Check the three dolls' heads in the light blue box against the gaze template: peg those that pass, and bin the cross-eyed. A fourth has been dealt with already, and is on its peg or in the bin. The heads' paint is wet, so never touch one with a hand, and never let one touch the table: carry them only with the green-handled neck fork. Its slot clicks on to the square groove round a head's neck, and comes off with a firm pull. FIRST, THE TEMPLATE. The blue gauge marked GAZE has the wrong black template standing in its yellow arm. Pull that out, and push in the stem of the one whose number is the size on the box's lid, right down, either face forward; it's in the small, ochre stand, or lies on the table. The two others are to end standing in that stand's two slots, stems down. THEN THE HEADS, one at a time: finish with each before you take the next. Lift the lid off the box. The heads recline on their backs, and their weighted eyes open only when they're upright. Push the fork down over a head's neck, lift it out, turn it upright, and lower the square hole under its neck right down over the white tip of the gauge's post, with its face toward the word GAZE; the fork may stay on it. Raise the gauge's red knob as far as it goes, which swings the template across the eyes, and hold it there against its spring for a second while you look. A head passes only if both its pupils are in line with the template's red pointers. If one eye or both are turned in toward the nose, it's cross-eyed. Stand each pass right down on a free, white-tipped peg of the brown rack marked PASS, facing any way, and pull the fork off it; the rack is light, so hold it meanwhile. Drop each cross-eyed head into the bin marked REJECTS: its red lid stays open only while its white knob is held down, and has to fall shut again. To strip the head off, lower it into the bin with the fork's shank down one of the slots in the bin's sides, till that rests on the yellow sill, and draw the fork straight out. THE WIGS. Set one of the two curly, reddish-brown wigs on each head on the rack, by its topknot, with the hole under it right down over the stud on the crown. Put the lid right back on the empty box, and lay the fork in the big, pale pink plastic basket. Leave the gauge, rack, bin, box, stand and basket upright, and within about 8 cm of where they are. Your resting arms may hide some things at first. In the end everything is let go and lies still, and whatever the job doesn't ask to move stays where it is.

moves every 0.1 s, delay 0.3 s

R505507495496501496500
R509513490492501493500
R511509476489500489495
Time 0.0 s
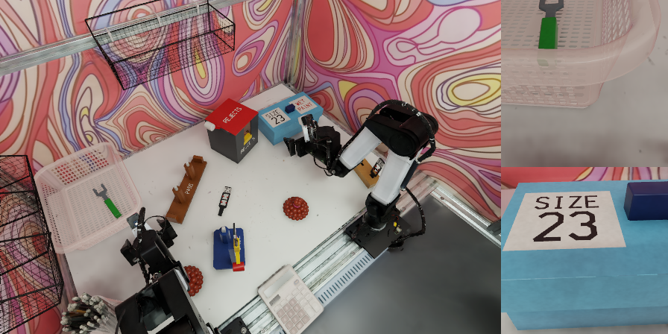C554 R541685419452531582587500550093 L418686324440542568577505564093

R511502465488499487495
R501493449489494485490
R494494438488491482493
R487495430489488481491
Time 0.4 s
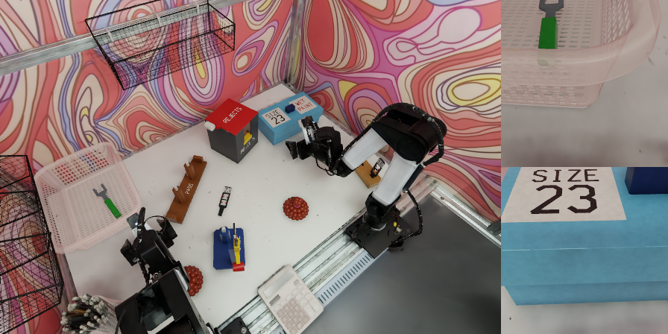C554 R543686415454540579586499551090 L418686324440542568577505564093

R484492430490487480494
R480483434491486483493
R478475437493486485495
R479472436493485486493
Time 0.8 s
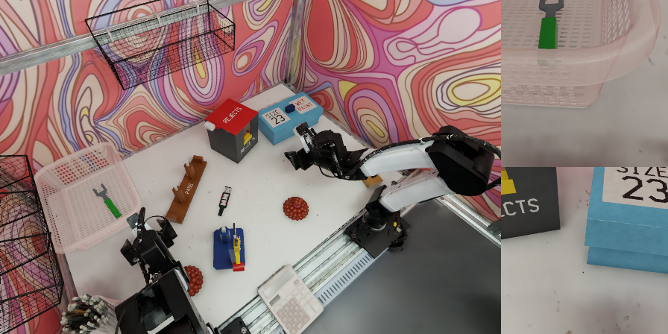C554 R536679394447549569576493564078 L418686324440542568577505564093

R479472435493484486495
R480471434493484486494
R480471434493483486500
R482472434493482484493
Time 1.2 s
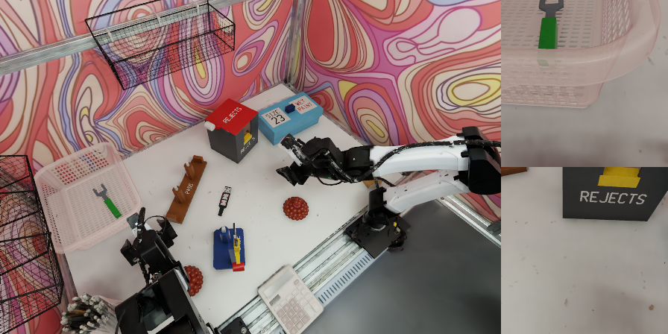C554 R523667367437561549555489583068 L418686324440542568577505564093

R484471434493481483495
R485469432492480483493
R486469430492479483495
R488469433492480484493
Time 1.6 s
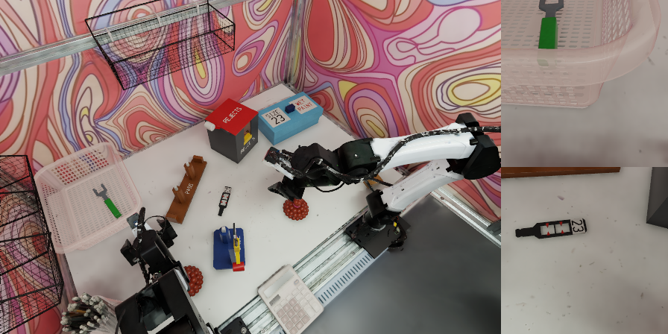C554 R513655344436570530532490594060 L418686324440542568577505564093

R489469435493480485495
R489471444493483488500
R488473451494485491500
R488480464496489494500
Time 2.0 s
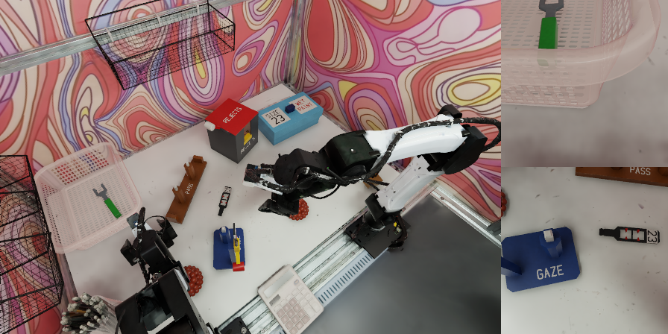C554 R505644324439578512511494599053 L418686324440542568577505564093

R487485471497491496500
R491491482499494498500
R492494489500496499500
R497497494
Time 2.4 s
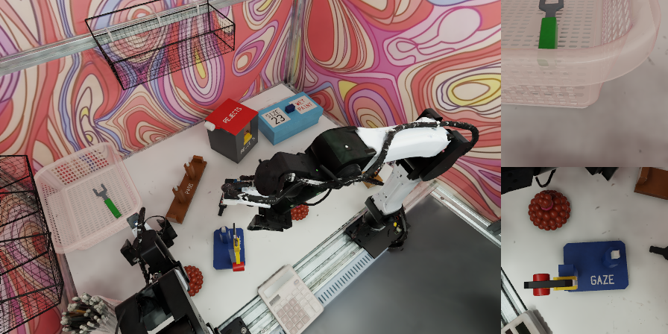C554 R497633307442581497496500600052 L418686324440542568577505564093

R499497496
R501498497
R501498497
R500498497
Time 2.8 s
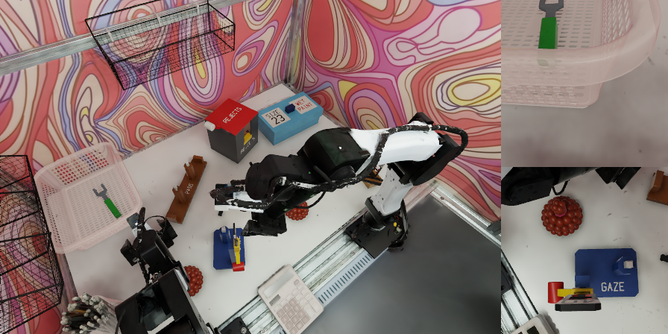C554 R495632305442581496494501600052 L418686324440542568577505564093

R500498497
R500498497
R500499498
hold
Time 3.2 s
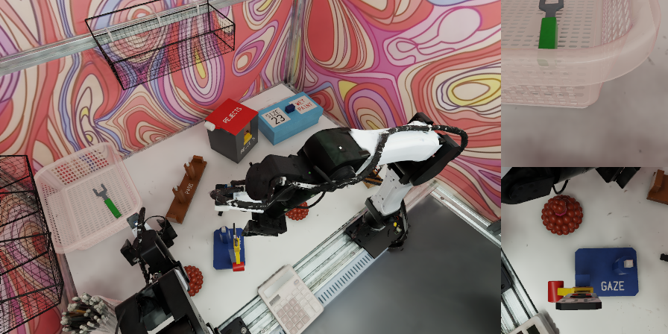C554 R496632305442582496494501600052 L418686324440542568577505564093

hold
hold
hold
hold
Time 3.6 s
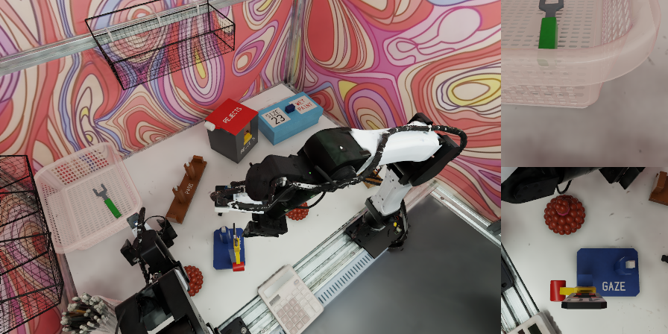C554 R496632305443582495493500600052 L418686324440542568577505564093

R494501498499500502500
R489503496498500504500
R484510496498500504500
R480517495499500504500
R482523497
R483524499500500501500
R488519501500501500500
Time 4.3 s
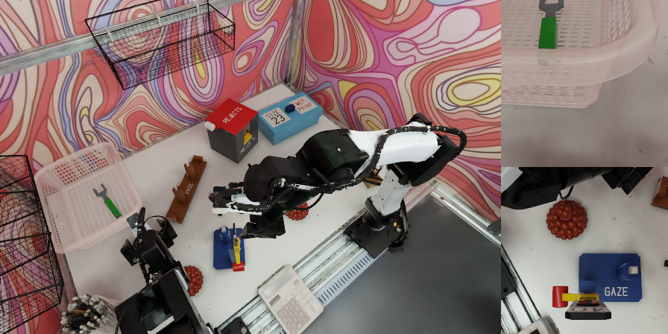C554 R493633303441581494492501600052 L418686324440542568577505564093

R491514502500501499500
R494509502500501500460 L504506494496500497500
R496507502500501500460 L509512488491500494500
R496506503500501500468 L519507487487504493495
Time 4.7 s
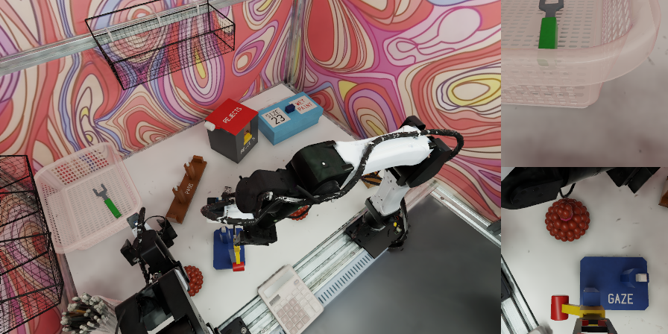C554 R491639302442581494491501600052 L418686324440542568577505564093

R497506503500501500473 L526498490486507493495
R497505503500501500473 L539494507484516493487
R497505503500501500473 L547495523482523492489
R504503505501501497490 L557503536480530491486
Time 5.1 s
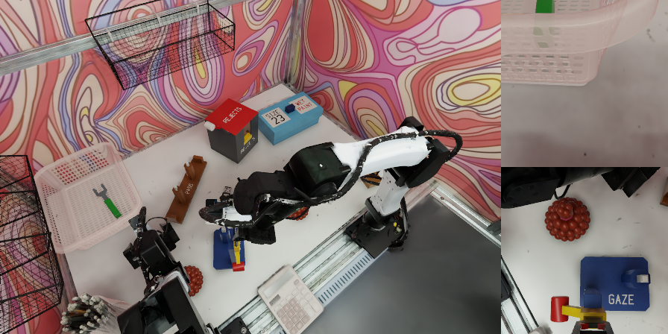C554 R490640302443582494491501600027 L421688321444550566578506562090

R511501507502501493490 L562509538478533491491
R512488508502503494490 L566517535476534491488
R512475510502505495490 L568520530475534491492
R517468520500514500490 L568517524477532492488
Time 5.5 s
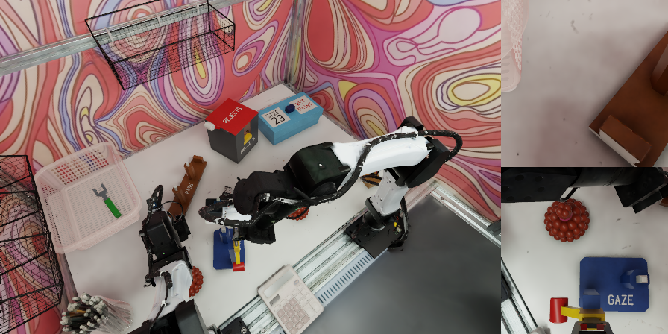C554 R490640303443582495492501600027 L435684331463562569591509541073

R523467531498523504490 L566514520479531493492
R540484548498534504490 L559511517483527494491
R555493561497542505490 L552509516486523495494
R569502568498546505490 L539508514490517497500
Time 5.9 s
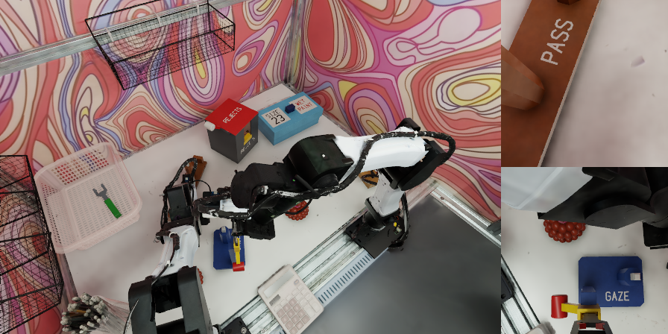C554 R491634305443582498499501600027 L459688345495579561600506501056

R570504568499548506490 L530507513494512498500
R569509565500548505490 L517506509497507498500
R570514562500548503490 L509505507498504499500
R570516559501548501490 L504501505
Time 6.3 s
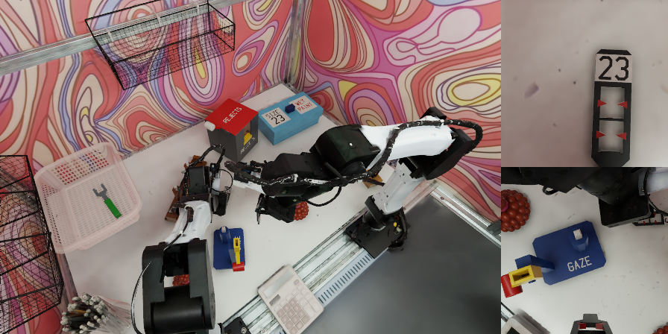C554 R510637322447583519536502593027 L473691351509585552598502481051

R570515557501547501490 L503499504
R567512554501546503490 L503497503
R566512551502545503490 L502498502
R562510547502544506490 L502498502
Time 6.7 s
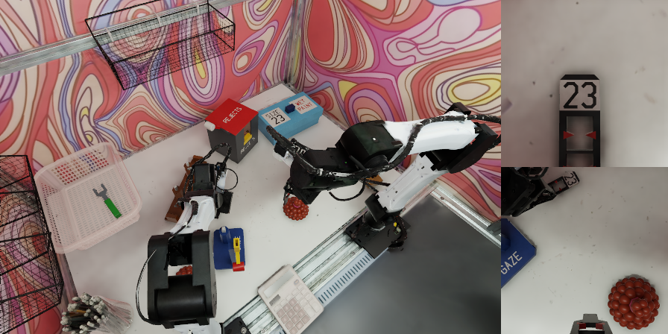C554 R526643337458583536569504572027 L474692352510586550598501479051

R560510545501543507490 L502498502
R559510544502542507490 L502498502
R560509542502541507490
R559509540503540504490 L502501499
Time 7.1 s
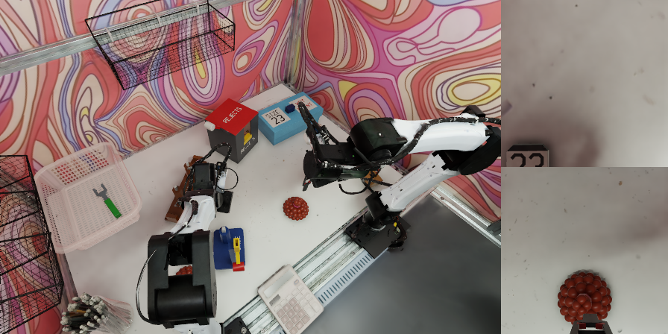C554 R545650353476583550595508531027 L474692353510586551598501478051

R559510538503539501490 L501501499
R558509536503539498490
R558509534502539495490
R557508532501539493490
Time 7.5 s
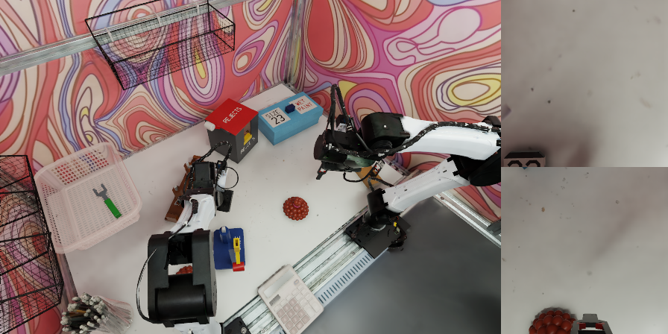C554 R558654365491584554599515494027 L475692353511586550597501477051

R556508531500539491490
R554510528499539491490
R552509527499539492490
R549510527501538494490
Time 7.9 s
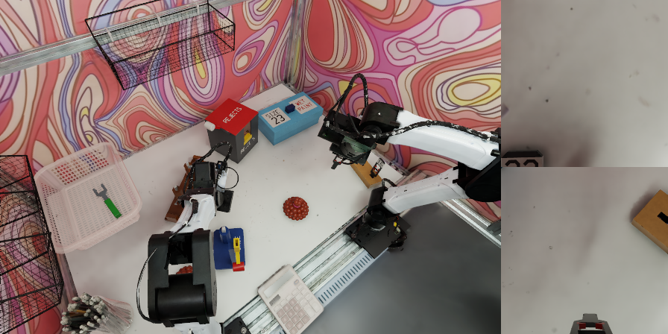C554 R576659378520585549584511447027 L475692353511586550597500477051

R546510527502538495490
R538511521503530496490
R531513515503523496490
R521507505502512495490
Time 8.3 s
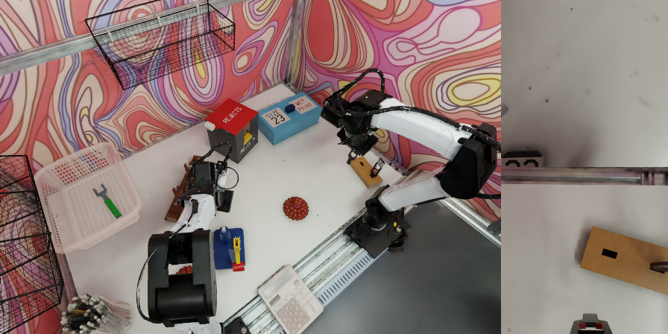C554 R591666388543585530554503416027 L475692353511586550597500477051

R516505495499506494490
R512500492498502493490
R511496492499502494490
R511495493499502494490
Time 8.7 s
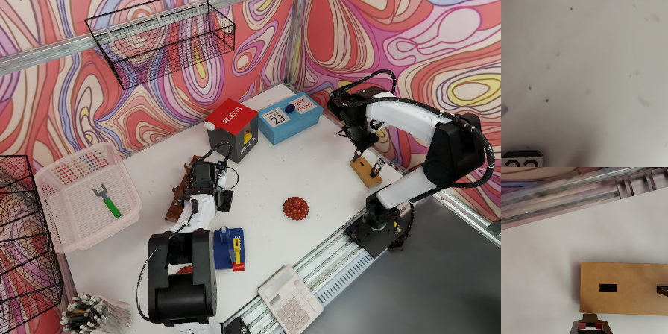C554 R596671393547585523538504408027 L475692353511586550597500477051

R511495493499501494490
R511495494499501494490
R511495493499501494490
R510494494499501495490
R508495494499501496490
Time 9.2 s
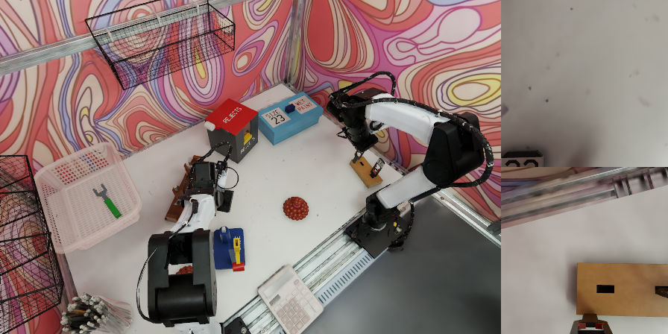C554 R596672392548585523538504407027 L475692353511586550597500477051

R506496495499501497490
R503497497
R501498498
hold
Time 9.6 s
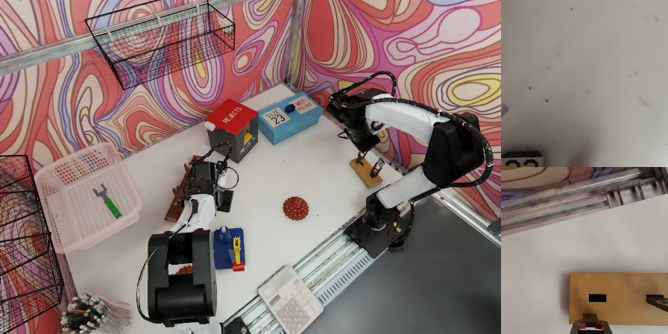C554 R599671391552583522537501407027 L475692353511586550597500477051

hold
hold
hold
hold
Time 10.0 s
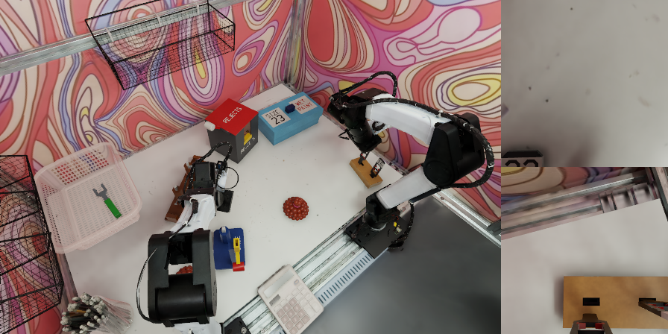C554 R599670390553582521537501407027 L475692353511586550597500477051

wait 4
R500501502 L497498496499501500500
R502501504500498501490 L494496491498502500500
R505502504 L484490484
R507503504 L475484477499502500500
R506503502500499500490 L468482471502501500500
R505504502 L469484467503501500500
R503503502 L478496466501501500500
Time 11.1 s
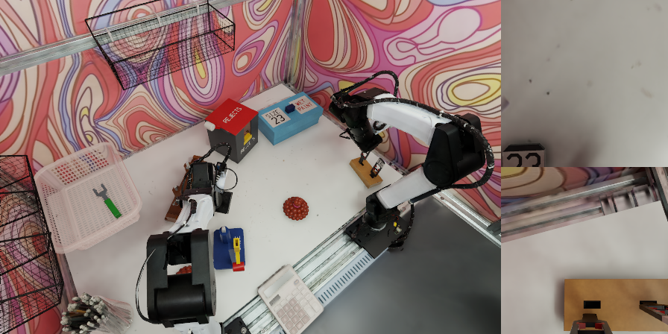C554 R600670391552582521536501407027 L473692351512587548597500476051

R502503501 L486506469500501499500
R501502502 L495509476499501499500
R500502501 L499506483499500499500
R500502502 L501499492
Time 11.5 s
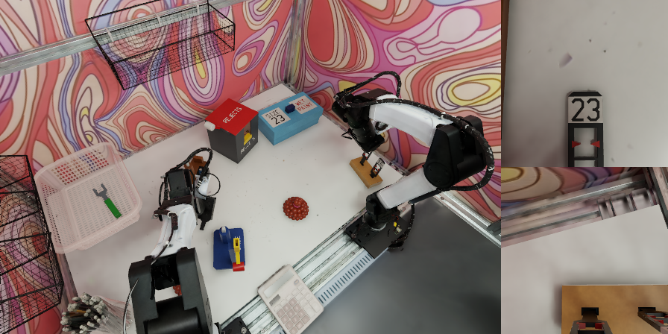C554 R602671391552583521536501407027 L462688344510585551598502479051

R500501501 L501496495
R500501501 L501496495
L501496495
L501496495
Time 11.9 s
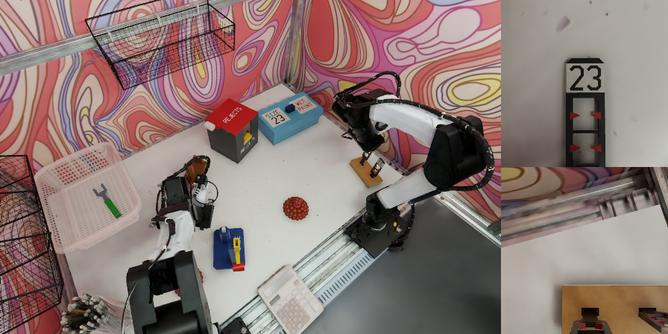C554 R602671391552583521536501407027 L461691339510587549598500479051

L500496497
L500498499
hold
hold
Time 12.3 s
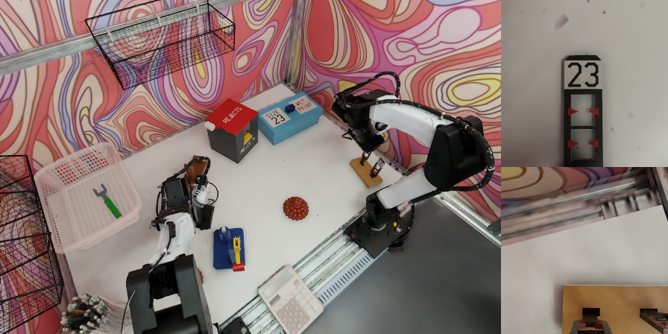C554 R602671391552583522537501407027 L461690339510586549598500479051

hold
hold
hold
R501501500
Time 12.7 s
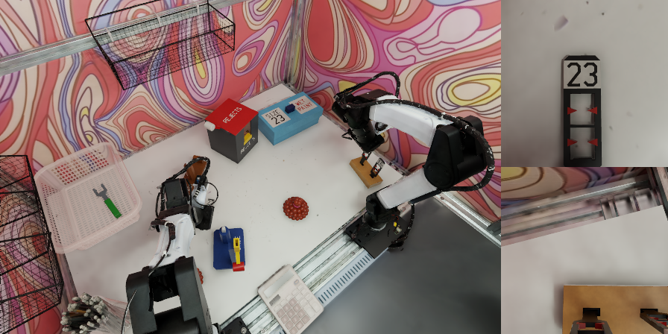C554 R602671391552583522537501407027 L461690338511586550598500479051

R501502501499501500490
R501505501498501499490
R500507502497501498490
R498510503495500497490
R498512504495500497490
R498509503496500498490
R498506502497500499490
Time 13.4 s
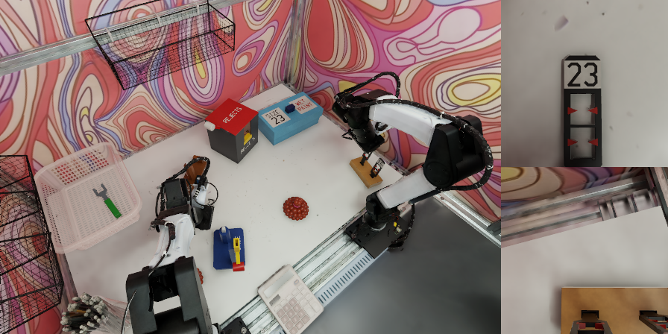C554 R602672391553582520536499407027 L461690338511586550598500479051

R498504501
R498503501
R499503501
R499503500
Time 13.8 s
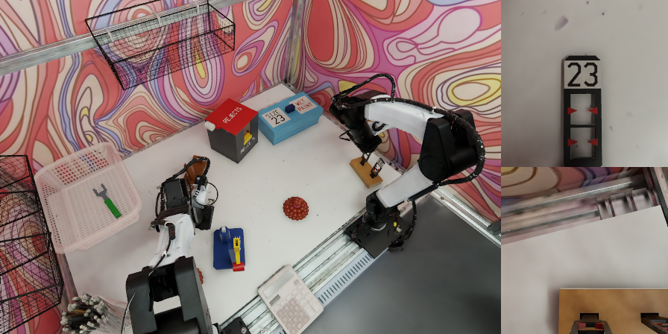C554 R602674392555582517536495407027 L461690338511586550598500479051

R499502500
hold
hold
hold
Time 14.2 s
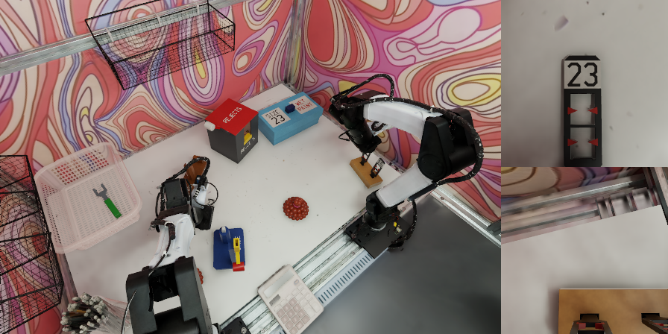C554 R602675392555582517536494407027 L461690338511586550598500479051

hold
R498502502502500502490 L498502506502500500500
R497504504505500504490 L497504513505500501500
R499507501506500504490 L498513518504500501500
R500509498508500505490 L499523519
R500506498506500504490 L502531514
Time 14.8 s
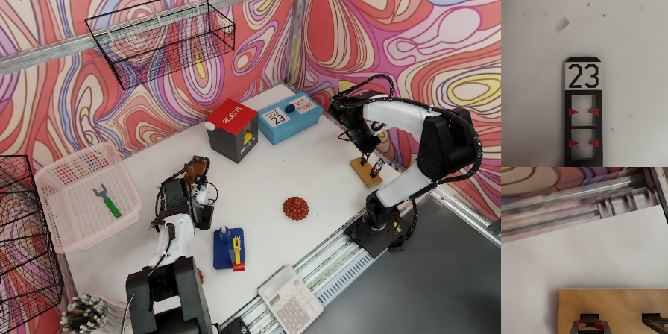C554 R602675392555582517536494407027 L461689339510585551598501479051

R499504497504500503490 L504530511498500499500
R499505499 L506523507498500499500
R499505499500499503490 L507520503496500499500
R500505498 L506514501497500499460
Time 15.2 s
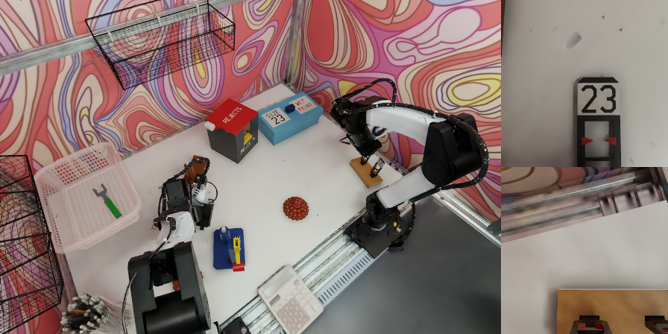C554 R603677391553582520536499407027 L460695343510584553598502479051

R500505498 L504511500497499499460
R500505498500500502520 L503508500498499499469
R500505498500501502520 L503508500498499499488
R500505498500501502518 L503509500
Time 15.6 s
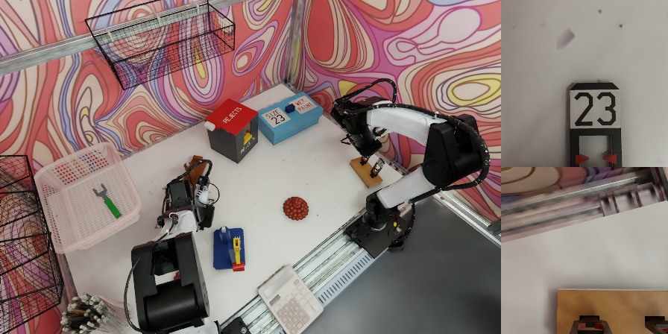C554 R603677391553582521537500407027 L461699345511585552598501478012

R499502500 L503509499
R498501501 L503508499
L502504499
L501502499
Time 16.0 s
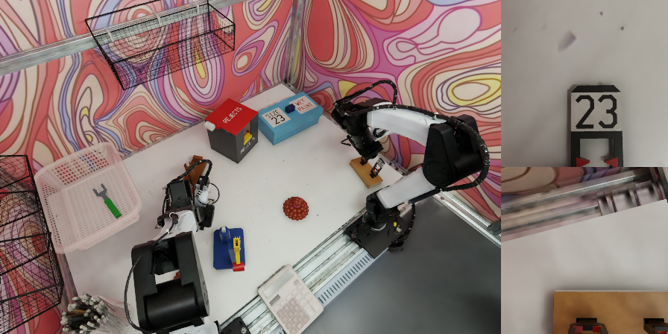C554 R603678391553582520536500407046 L461699345511585552598501478000

L500502499
L501498491495500500500
L502494483492500499500
R501494494497500499500 L503479482492498499500
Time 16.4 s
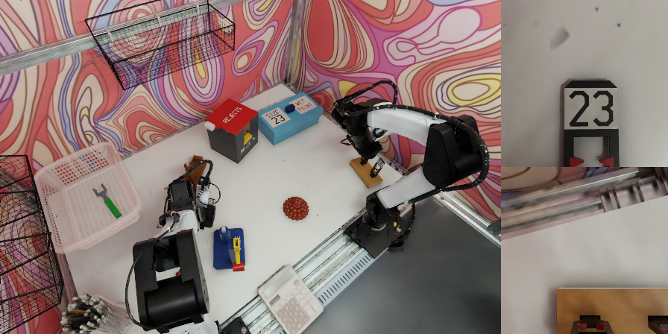C554 R603678391551583521536501407046 L461700345511585551598500479000

R503488488494500498500 L502464482493497500500
R496479487493497501500 L506440496502494502500
R488472490494494504500 L509421510512492505500
R471474491495485510500 L522415516522490507500
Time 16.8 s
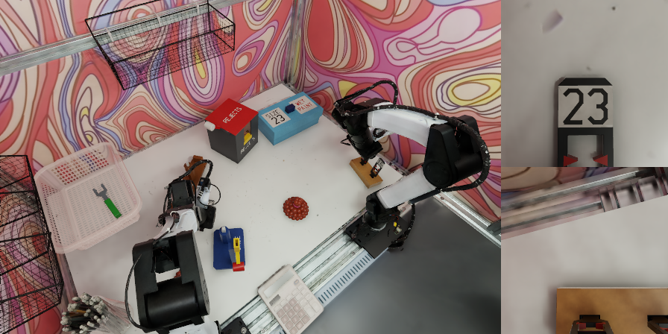C554 R603678390552583519536499407046 L462699341512588545598497480000

R458481488494477515500 L531417517528489508500
R446487481493470518500 L538431511529489507500
R440489477492467519500 L538445506529489506500
R435487473492465519500 L534459500527489506500
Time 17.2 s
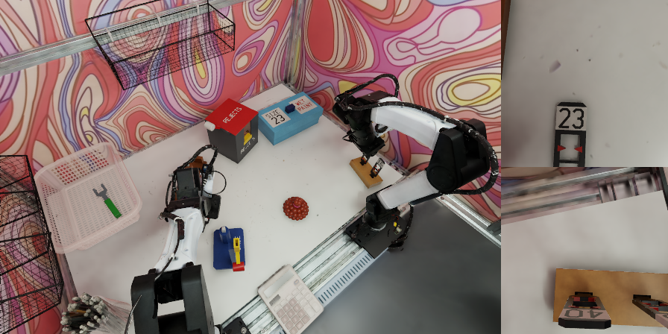C554 R598672388545587521544499410046 L469679345505582557599505484000

R434484471492464519500 L530462498527489506500
R434479468492464518505 L528462497528489505500
R434475466492464518505 L526461497529489504500
R434471462491463517500 L525461496529489502500
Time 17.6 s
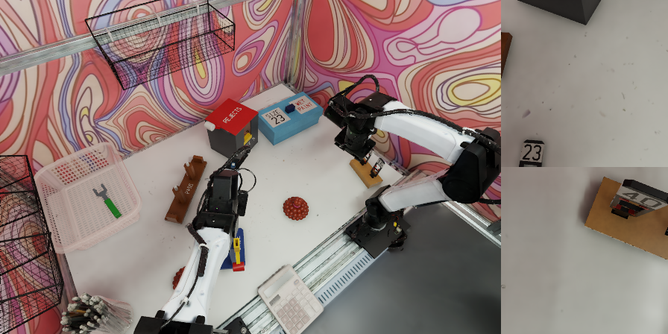C554 R577668380516595527575506434046 L488667345499564576598516488000

R435468460491463516500 L524461496529489502500
R438466459491463515500 L524459496530489501500
R440465458492464514500 L524458495531489500500
R447467463493468513500 L526462495530489499500
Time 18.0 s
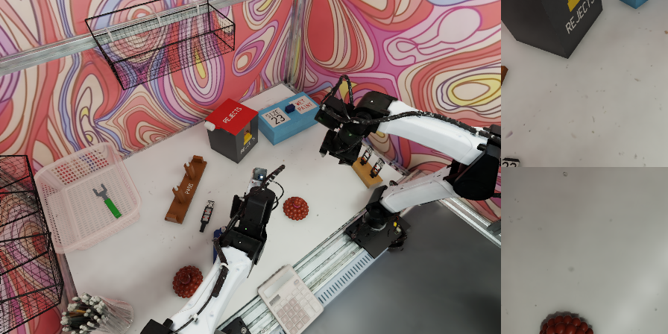C554 R560661370492597523592516463050 L500664342495549587597523493000

R451468466494471512500 L527467494529490500500
R460476475496478509500 L528472495527492501500
R465482480497483507500 L527475497525494501500
R477490488498490505500 L524480505521496502500
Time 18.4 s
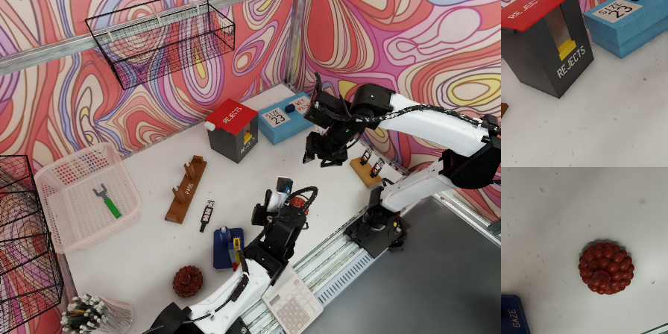C554 R542651358472596510596528496050 L514658339492527596597526501000

R484494494499494503500 L521485512517498503500
R488495497500497503500 L513489520512498503500
R489495498500498503500 L510489526509499501500
R489495498500498503500 L504486523506498499500
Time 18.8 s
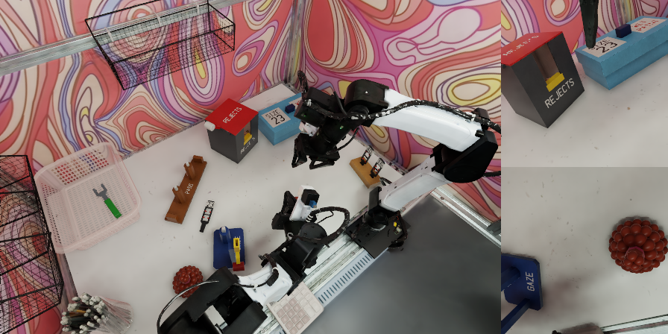C554 R534647352467594502594533510050 L527660340491508599594533506000

R489494499500498503500 L498489519504497499500
R489494499500498503500 L497489511503498499500
R491495499500498503500 L498490507
R494497499 L499490505
